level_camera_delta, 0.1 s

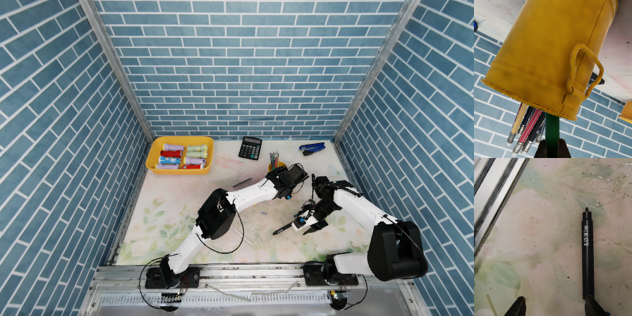R 269 799 291, -44 87 -22, -47 -1 88, 47. L 179 738 533, -2 54 84, -88 39 -27, 10. Camera 883, 0 77 64, 100 0 0

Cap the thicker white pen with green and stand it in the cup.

R500500500500500500501 L503508505500500500490
